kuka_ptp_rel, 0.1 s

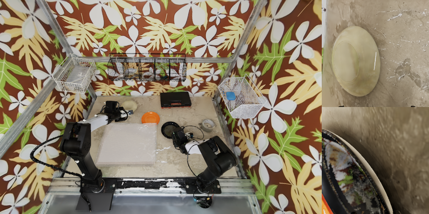R joints 27 92 27 19 9 99, 322 -157 23, 66 20 -72, -70 -20 -69, 32. L joints -6 106 65 -5 9 76, 477 231 90, 65 -22 -73, -76 -16 -63, 54. Camera -114 -62 906, 63 1 -78, 1 -100 0

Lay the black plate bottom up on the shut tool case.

R: GRIP(32.4)
L: PTP_REL {A1 0.90, A2 -2.07, A3 -2.46, A4 1.75, A5 4.91, A6 -6.79}
L: GRIP(55.1)
